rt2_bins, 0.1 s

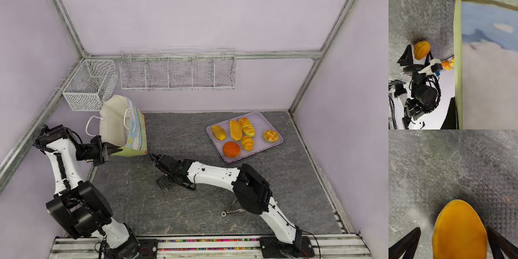R 287 170 37, 36 32 -88, 70 -72 2, 96. L 304 352 254, 46 -66 -60, 88 23 42, 2. Camera -121 57 881, 64 -1 -77, -2 -100 0

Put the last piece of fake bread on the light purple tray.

0 128 128 128 128 128 128 0 128 128 128 128 128 128 255
